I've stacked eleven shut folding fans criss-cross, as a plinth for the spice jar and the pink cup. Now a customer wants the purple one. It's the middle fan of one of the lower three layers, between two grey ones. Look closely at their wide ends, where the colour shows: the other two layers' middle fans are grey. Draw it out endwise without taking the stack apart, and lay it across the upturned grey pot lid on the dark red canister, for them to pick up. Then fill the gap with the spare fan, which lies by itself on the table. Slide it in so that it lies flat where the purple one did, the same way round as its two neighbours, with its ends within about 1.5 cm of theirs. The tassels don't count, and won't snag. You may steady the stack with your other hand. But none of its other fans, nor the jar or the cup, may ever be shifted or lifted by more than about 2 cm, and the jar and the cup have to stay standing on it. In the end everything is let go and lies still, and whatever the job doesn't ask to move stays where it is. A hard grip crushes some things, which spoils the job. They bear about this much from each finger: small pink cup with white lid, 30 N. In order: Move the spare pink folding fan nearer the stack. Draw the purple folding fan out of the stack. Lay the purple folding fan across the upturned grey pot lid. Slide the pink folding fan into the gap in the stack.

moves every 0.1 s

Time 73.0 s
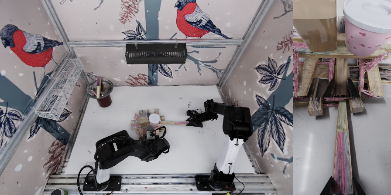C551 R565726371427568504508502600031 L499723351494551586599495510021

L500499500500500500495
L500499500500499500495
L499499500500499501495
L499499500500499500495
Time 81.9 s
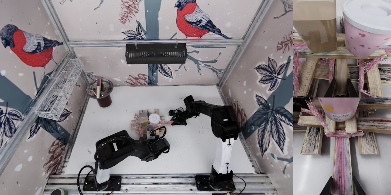C551 R538725372430571496496501600031 L499723352494551586599496510019

R488501501
R490501500
R491501500
R491500501
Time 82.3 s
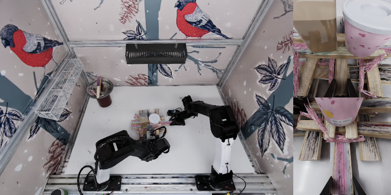C551 R535725372430571496496501600031 L499723352494551586599496510019

R492500501
R492500498
R492501497499500500500
R494501497
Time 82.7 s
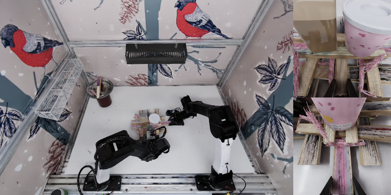C551 R533725372430571496495501600031 L499723352494551586599496510019

R495501497
R497501498
R498501499
R498501499
R498501499
R498501499
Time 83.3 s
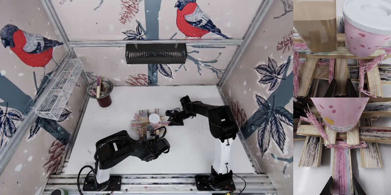C551 R533725371430571495496502600031 L499723352494551586599496510019

hold
hold
hold
hold
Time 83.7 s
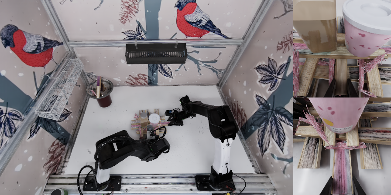C551 R532725371430571496496502600031 L499723352494551586599496510019

hold
R497500500500501500500
R494500501
R491499501
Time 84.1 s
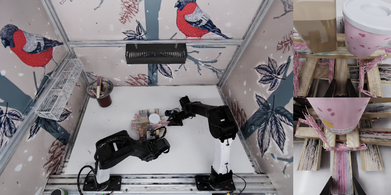C551 R531725371430571496496502600031 L499723352494551586599496510019

R490499502
R490499502
R491499503
R494499504
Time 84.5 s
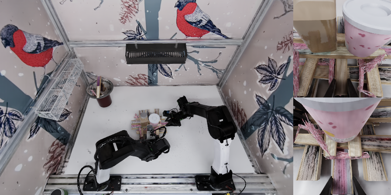C551 R528725371430571495496503600031 L499723352494551586599496510019

R493499504
R493498503
R494498503
R494499501
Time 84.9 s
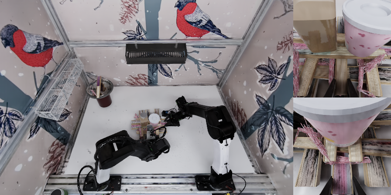C551 R526725370430571495497503600031 L499723352494551586599496510019

R494499500501500499500
R495499500
R498498501
R501499503
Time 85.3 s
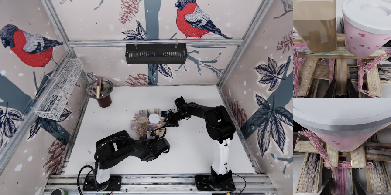C551 R525725370430571495496503600031 L499723352494551586599496510019

R502498503
R502498503
R501498503
R501499503
R502499503
R501499503
R501499503
R501499502
R501498502
R501498502
R501498501
R501498501
R501498501
R501498501
R501498501
R501498501
hold
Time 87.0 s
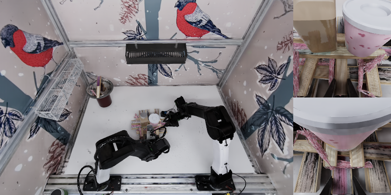C551 R525726370430572495496503600031 L499723352494551586599496510019

hold
hold
hold
hold
hold
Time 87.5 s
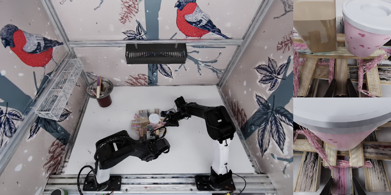C551 R525726370431572496496502600031 L499723352494551586599496510019

R499499500500499501514 L500500500500500500517
R499499500500499501512 L500500500500500500517
R499499500500499501507 L500500500500500500510
hold
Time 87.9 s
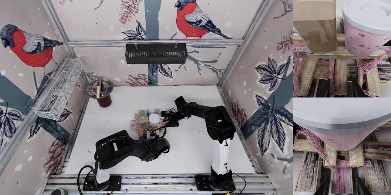C551 R525725370431572496496503600043 L499723352494551586599495510035

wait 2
R498493500502499502500 L501494500501500498500
R498486501504499502500 L501487501502500496500
R499480502505499503500 L501482499502500495500
R501476502506500503500 L499481496502499496500
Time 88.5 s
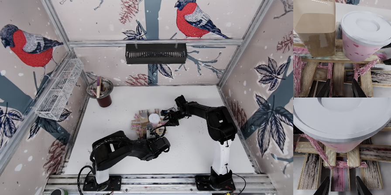C551 R525722371430572498496499600043 L500718352496549587599490510035

R508476501505500503507 L496484491501499498512
R514479499503499502507 L493486488501499499512
R524481498500499501514 L490486483501499500517
R527483496499499501510 L487487481501499501511
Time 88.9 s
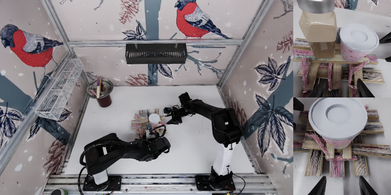C551 R529715372430571502497494600055 L501712350499548588599487509051

R519486496499498501505 L486494485500498502506
R516486494499498502510 L485498487500498503510
R514487495499497502510 L485500489500497503510
R514487494499497502505 L486499488500498503505
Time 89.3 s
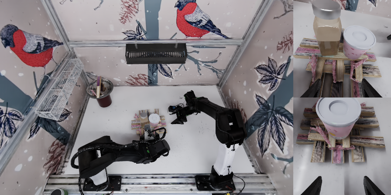C551 R536711373430571501497495600069 L498708345499548588599486508066

R511488495500498502500 L488498490500498502500
R510489496500498502507 L488499492500498503509
R507490496500498502507 L489501493500498503509
R506492496 L489501493501498503506
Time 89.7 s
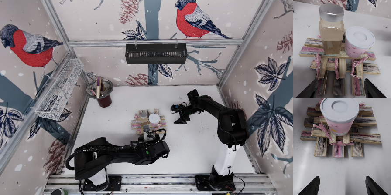C551 R540709372430571501497495600076 L497706343499549587599487509075

R506492496 L490500493501498502500
R506492496 L490500493501498502500
R506491497 L490500493501498502500
R503492497 L491502495501498503500
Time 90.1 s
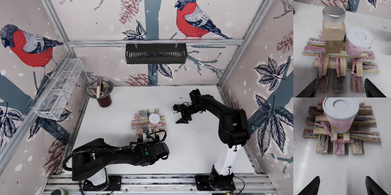C551 R543708372430571501496495600076 L496705341499549587599486509075

R501493497 L492503496501498503500
R499495497 L492504498501498503500
R498496498 L494503498
R498496498 L494503499
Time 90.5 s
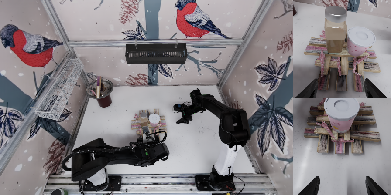C551 R543707372430571501496495600076 L496705341498549587599487509075

R498496498 L495503499
R498496499 L495503499
R499497499 L496503499
L497503499
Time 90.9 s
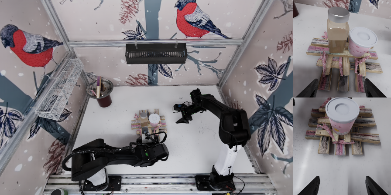C551 R543706372429570500495495600076 L495705340497548588599488510075

L499502500
hold
L500502500
L500502500
L500502500
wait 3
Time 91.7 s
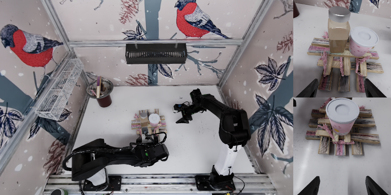C551 R543706372429570500495495600076 L494705340496548588599489511075

hold
hold
hold
hold
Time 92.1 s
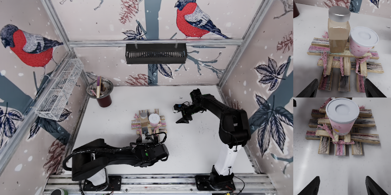C551 R543706372429570500495495600076 L494705340496548588599489511075

hold
hold
hold
hold
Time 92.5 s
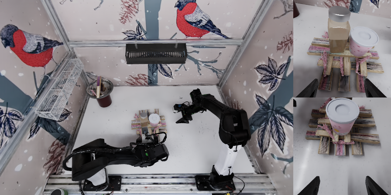C551 R543706372429570500495495600076 L494705340496548588599489511075

hold
hold
hold
hold
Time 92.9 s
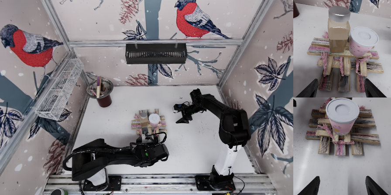C551 R543706372429570500495495600076 L494705340496548588599489511075

done
